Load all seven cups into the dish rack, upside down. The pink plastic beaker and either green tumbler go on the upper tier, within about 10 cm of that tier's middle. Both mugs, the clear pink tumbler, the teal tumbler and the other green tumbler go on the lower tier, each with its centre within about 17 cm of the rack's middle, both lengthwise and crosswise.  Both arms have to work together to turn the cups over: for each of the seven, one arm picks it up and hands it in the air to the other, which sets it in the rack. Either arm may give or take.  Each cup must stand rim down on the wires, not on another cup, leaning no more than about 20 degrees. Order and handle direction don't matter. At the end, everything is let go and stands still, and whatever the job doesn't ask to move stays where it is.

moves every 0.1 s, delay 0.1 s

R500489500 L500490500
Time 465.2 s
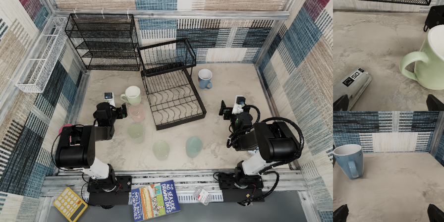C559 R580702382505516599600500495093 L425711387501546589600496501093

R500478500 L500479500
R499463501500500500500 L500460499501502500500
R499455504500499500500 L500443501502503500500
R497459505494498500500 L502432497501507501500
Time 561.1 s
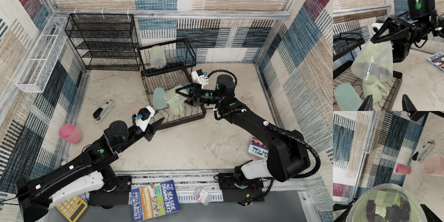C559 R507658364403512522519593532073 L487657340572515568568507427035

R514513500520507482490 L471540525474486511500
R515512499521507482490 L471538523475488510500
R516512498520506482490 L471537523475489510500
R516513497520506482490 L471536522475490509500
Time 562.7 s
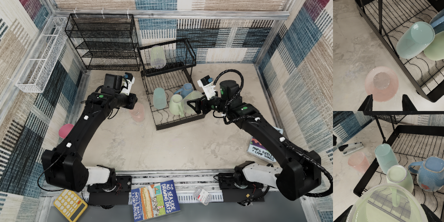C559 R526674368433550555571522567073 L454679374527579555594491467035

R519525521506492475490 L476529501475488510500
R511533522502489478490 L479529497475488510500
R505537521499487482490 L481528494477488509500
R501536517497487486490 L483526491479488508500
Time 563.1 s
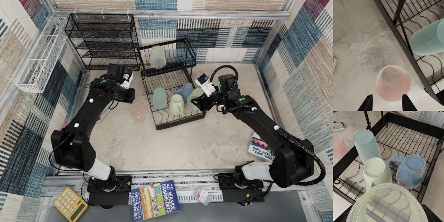C559 R531680376443562554569501572073 L450683379517589542597493476035

R499532510496489492490 L484527488482490507500
R497525504496491497490 L486527488484491507500
R496520500497493500490 L488526489486492506500
R495517499497494501490 L489524491488493505500
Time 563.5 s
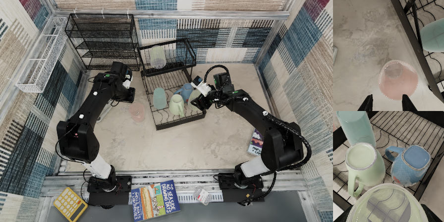C559 R532691381446570547562496578073 L448688379511594532598494483035

R495514500498495502490 L491521492490494505500
R495513499497496503490 L491519492491495505500
R496513499497497503490 L492518492491495505500
R496513498497497503490 L492519491491495504500
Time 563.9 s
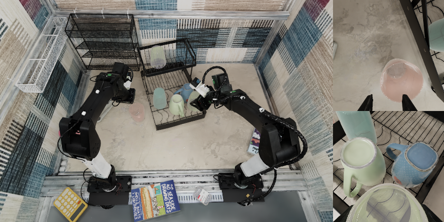C559 R531694382445571544559496580073 L447691380508595529599496486035

R496514498497497503490 L493519491491495504500
R497515497496497503490 L493518491491496504500
R498514496496498503490 L493517491491496504500
R499512494496498503490 L493516491491497504500
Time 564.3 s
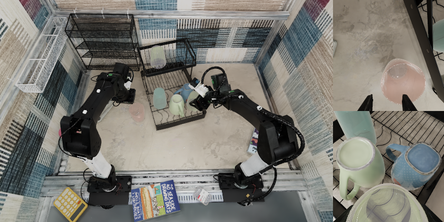C559 R530696383445571544558496581073 L447692380507596528599496488035

R498509493496499503490 L493514491492497504500
R499510492495499503490 L493512491493497504500
R499510492495499502490 L493512491493497504500
R499510492495499502490 L495511492494498503500
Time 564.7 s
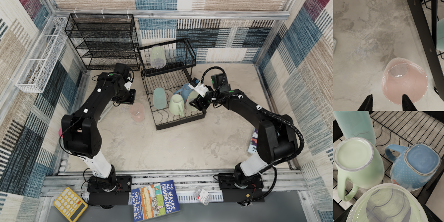C559 R530696384444570544558496581073 L446694379505597525599497489035

R499509493495499502490 L496508494495498502500
R499507494496499502490 L498504496497499501500
R500504497 L499502497
R500502498
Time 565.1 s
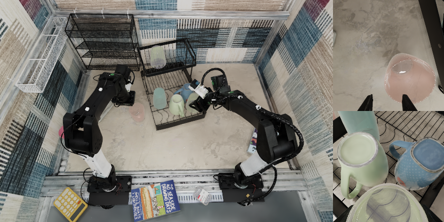C559 R530698382442571541557499582073 L445696377503598521600499490035

hold
hold
hold
R501508499 L499511501
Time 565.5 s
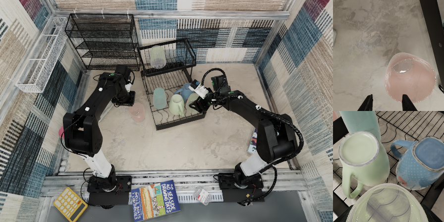C559 R530698382442571540557500582073 L445696377503598521600499491035

R501516498499500499490 L499522501
R501521499 L498533501
R500521501 L498538502
R499514503 L499534505
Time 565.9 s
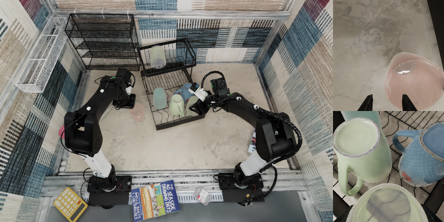C559 R530704380442572538557502582073 L445702376503598519600499491035

R499509504 L500532507503500499500
R499503505503500500490 L501525507503501499500
R499501505503500500490 L501520507503501499500
R499500504 L501514506503501499500
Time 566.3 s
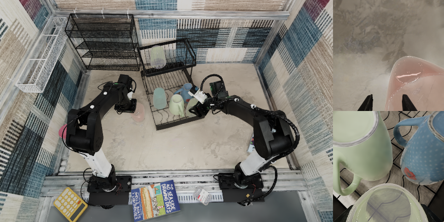C559 R530708380442572538557502582073 L445712377503598519600499491035

R499500504 L500511504
R500501503 L500508502
R500501502 L500507501
R500500502501500499519 L500506500500501500465
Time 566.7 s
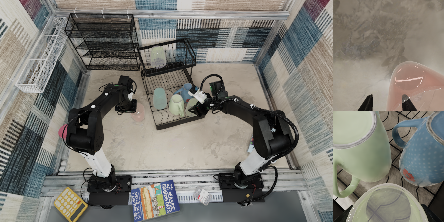C559 R530708381442572539557502582073 L445713378503598521600499491035

R500500501501500499519 L499507499500501500465
R501500501501500499517 L499507499499501500485
L499507498499501500494
L499507498499500500494
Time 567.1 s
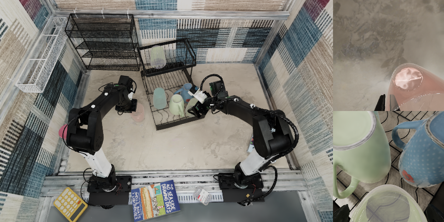C559 R530708381442571539557501582091 L445713378504597522600498491007

L499507498499500500494
R505491496500501500500 L499498498
R510480493499502501500 L500488498
R512465484496504507500 L501472497501500497494
R513451478494507513500 L502455497503500494494
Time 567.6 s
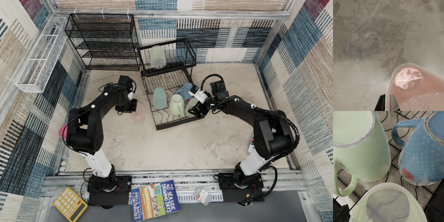C559 R531707381443572539558502581091 L445713378504598521600498491007

R507449474492509518500 L507443498507500488494
R502456471488509521500 L512433499512501482494
R497469470485509523500 L518436497515501479494
R495477470483509524500 L522444496515502477494
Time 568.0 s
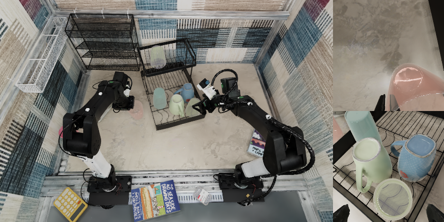C559 R534690375434562543565516575091 L445701377514596526599488493007

R492477471483510524500 L528454494514502476494
R490471475486510525500 L532462493514502475494
R488467479488510526500 L537466492514501475494
R487466480489510526500 L540463494515501474494
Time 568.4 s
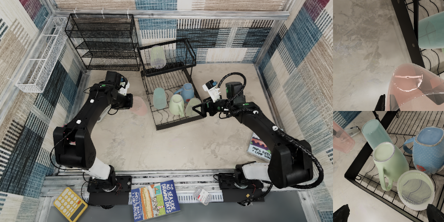C559 R533685367427553543566541562091 L451694373532589534595470491007

R485468480489510527500 L543461496517501474494
R483467480489509527500 L546459497518502473494
R484467480489508527500 L546460496518502473494
R484465482489508527500 L545459497518501472494
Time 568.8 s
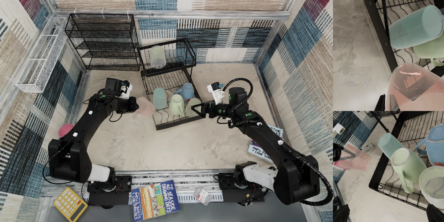C559 R529679361421540546560563549091 L461691369548577542587452488007

R485466482489508527500 L544458497519501472494
R486467482489508527500 L542456498519502472494
R489468485489508526500 L540454499520502471494
R491468486488509526500 L538452499521502471494
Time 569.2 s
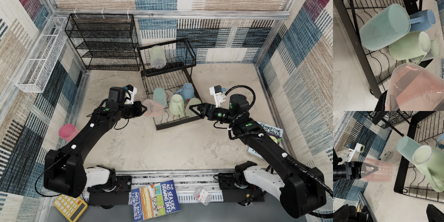C559 R524672354416525547545581537091 L471689366562561549575436484007

R493468488488509526500 L536451498521502471494
R494470488487509526500 L534448498521503471494
R496472491487509526500 L530445499522503470494
R497474493486509526500 L528443498522503470494
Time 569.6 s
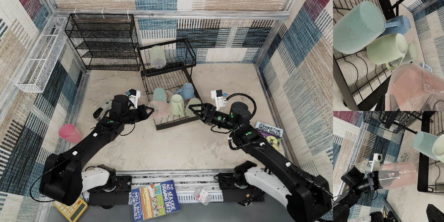C559 R521666349414512550527594522091 L480687363573542554560423479007

R498476496486508525500 L528440495523503470494
R498477498486508526500 L529435494523503470494
R498479502489508522500 L526435494521502475494
R498482503492507518500 L521440497518501480494
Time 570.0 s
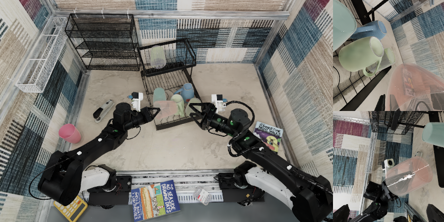C559 R519664347415504553510599508091 L487682361580522556544416470007

R498483506496506514500 L515446498515500484494
R499486506497505511500 L512454498512499487494
R499489504498504508500 L510461497510499490494
R499489502499503507500 L509464497509500491494
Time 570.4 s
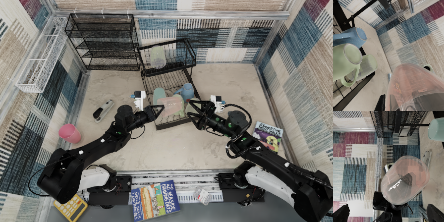C559 R518662349417499556498600500091 L491675360582510557535414464006

R499489502500502507500 L508464497509500491494
R498490502500502506500 L508463498509500491494
R498490502500502506500 L509463497509500491494
R499490500501502505500 L507464498509501492494
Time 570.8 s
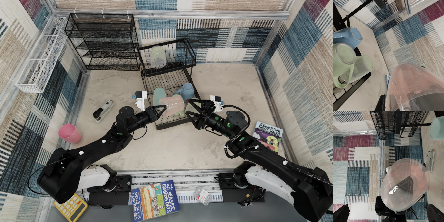C559 R517661350418497557494600497091 L494673359582507557533413464006

R500490500502502504500 L505465499509501493494
R501490500502502504500 L503466500509500493494
R501491499502502503500 L503466500509500493494
R501492499502502503500 L503466500509501493494
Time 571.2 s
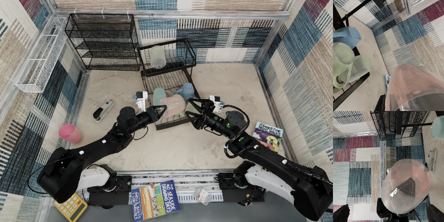C559 R517661350419496558492600496091 L494673359582507557533413464006

R501493499502501502500 L504466499509501493494
R502494500 L503468499509501493494
R501496499 L502474499507501495494
R501497499 L500484498505501497494
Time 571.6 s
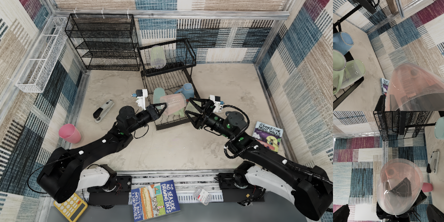C559 R517659350419494559491600498091 L495666359582500557529414458006

L499492498
L499497498
hold
L500502500
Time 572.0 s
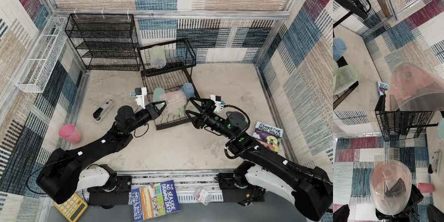C559 R517658350420493559490599498091 L495664359582496557527414456006

L500503500
L500503500
L500502500
L500503500
L500503500
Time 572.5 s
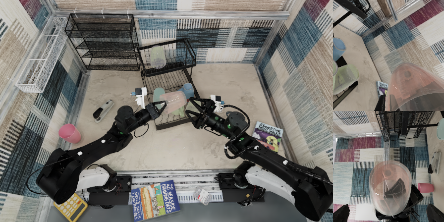C559 R517658350420493559490599498091 L495664359582496557527414456006

L500502500
L500502500
L500502500
R492502508 L500502500
R484502516 L500503500
R476499522 L500502500
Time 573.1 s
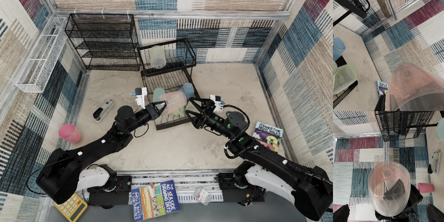C559 R516660350419494559491600497091 L495664359582496557527414456006

R473490524503499502500 L500502500
R477480519505500504500 L500502500
R480479515506500504500 L502499498
R486483510505500503500 L502499498
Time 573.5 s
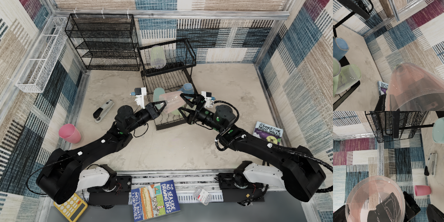C559 R508662357419497558493600494091 L495665359582498558528414457006

R491486509504501503500 L501499499
R495487507504502502500
R496487505504501502500
R497488504504501502460
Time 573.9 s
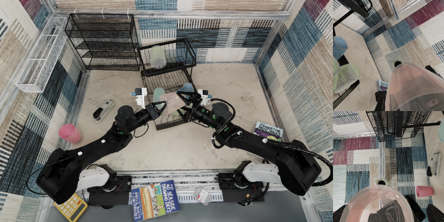C559 R505661359418496558492600495091 L495665359582498557528414457006

R498489504503501502460
R498493504502501501460 L500498500
R498495503501501501460 L500498500
R498495503501501501460 L500498500
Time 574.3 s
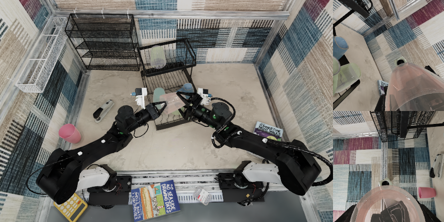C559 R505660359419494558491600497071 L495665359582498557528414457006

R498496502501500501460
R499496502 L501499499500500499530
R500497501 L501499498500501499530
R500497500 L501501498499501500523
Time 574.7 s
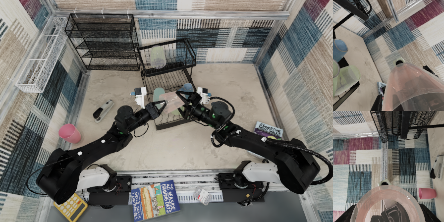C559 R504660360419494558491600497071 L495663359582496557527415455024

R501494499 L499507501497500501500
R501494499 L499509502496499502500
R502494499 L499509502496499502500
R506495501 L485507495497499502500
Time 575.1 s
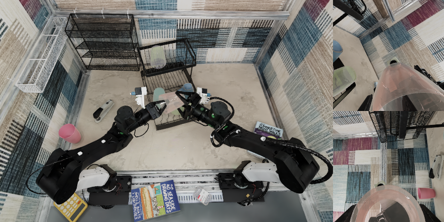C559 R504660360419495558492600497071 L495662358582494556525415454036

R510495503 L472505489497499502500
R512496504 L469503486
R514497505507502495490 L471505486499500505500
R515500504511504489490 L475510486499502510500
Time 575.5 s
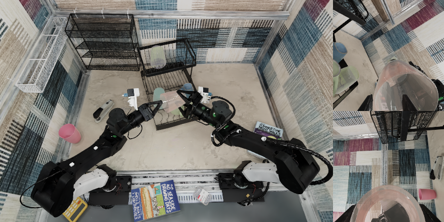C559 R507659362420494559491600498071 L486659355581492558526416453036

R511504502515505483490 L478516490499501515500
R506507501516506479490 L483518493500501518500
R501511502516507477490 L489518496501502520500
R498513503516509476490 L491513499502501520500
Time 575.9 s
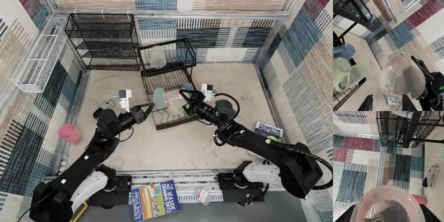C559 R509658362421496562503599511071 L480660353581500559535419452036

R495514501515509475490 L490506499505501520500
R494515502515510475490 L489504498506501519500
R493517504515511474490 L488504499506501519500
R492520506515511474490 L488504499505501520500
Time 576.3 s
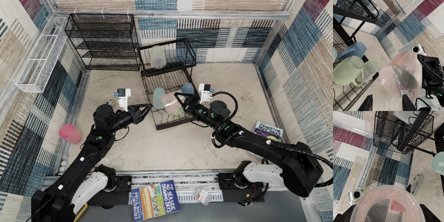C559 R506660361425502566525594525071 L476661353580511559547429448036

R490525507513511472490 L489503499505501520500
R489528508512511471490 L488502499505500520500
R489528508511510471490 L487504499505500520500
R489527508511509471490 L486505499505500520500
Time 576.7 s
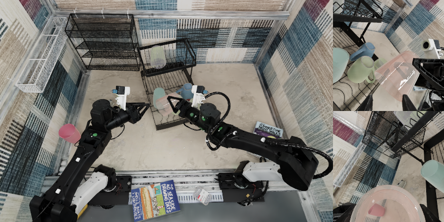C559 R500665362432510573550579535071 L473660353578522559559443444036

R490528508510508470490 L485504500505499520500
R490528508509506469490 L485504500505499520500
R491528508508504469490 L485504500504498520500
R492529508507503468490 L485504501504498520500
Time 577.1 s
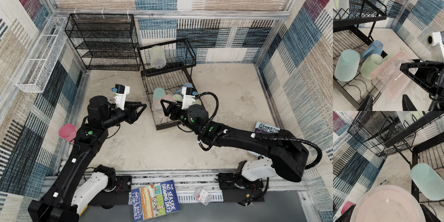C559 R495670363439518577567563539071 L470659353574529561567455441036

R494531508505501468490 L484505501503498520500
R494533508504499467490 L484506501503498521500
R496535509503497467490 L484506501503498521500
R497536508503495467490 L484506501503498521500
